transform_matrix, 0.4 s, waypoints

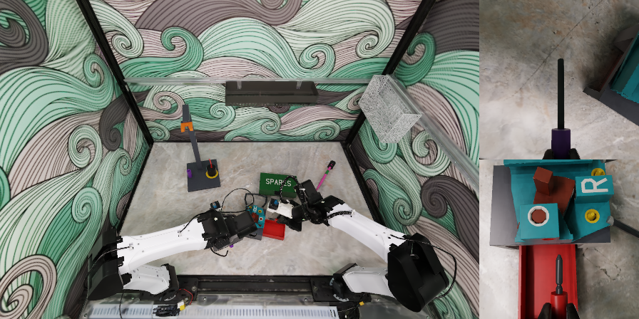R 226 -104 91, 15 55 -82, 97 -24 1, 12. L 151 95 132, 37 -3 -93, 34 -92 17, 13. Camera -123 49 879, 64 1 -77, 0 -100 0
right matrix: 0.189 0.971 0.148 0.226 0.799 -0.240 0.552 -0.104 0.571 0.014 -0.821 0.091; gripper: 0.012
left matrix: 0.864 0.340 0.373 0.151 0.379 -0.925 -0.034 0.095 0.333 0.171 -0.927 0.132; gripper: 0.013

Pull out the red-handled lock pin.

right matrix: 0.175 0.977 0.124 0.241 0.802 -0.214 0.557 -0.120 0.571 0.002 -0.821 0.087; gripper: 0.005
left matrix: 0.873 0.479 0.093 0.165 0.488 -0.856 -0.171 0.069 -0.002 0.195 -0.981 0.167; gripper: 0.000
